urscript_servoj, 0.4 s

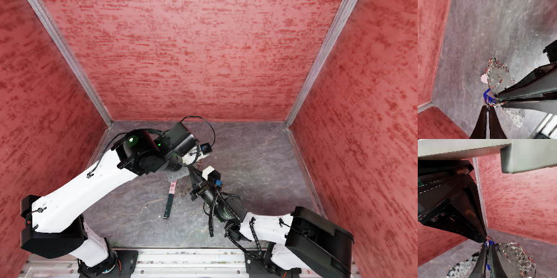R joints 59 82 23 78 17 5, 241 -3 276, 72 62 30, 68 -72 -14, 2. L joints -55 98 115 -82 -17 18, 253 24 294, 47 -16 -87, -84 -37 -38, 2. Camera -53 -61 798, 64 -1 -77, 0 -100 1
servoj([1.0289, 1.4370, 0.3977, 1.3577, 0.3046, 0.0794]) # right
rq_move(249) # right
servoj([-0.9586, 1.7189, 2.0141, -1.4279, -0.2904, 0.3219]) # left
rq_move(250) # left

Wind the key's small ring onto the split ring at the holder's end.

servoj([1.0289, 1.4370, 0.3975, 1.3577, 0.3035, 0.0794]) # right
rq_move(255) # right
servoj([-0.9756, 1.7104, 1.9810, -1.4042, -0.2993, 0.3044]) # left
rq_move(255) # left
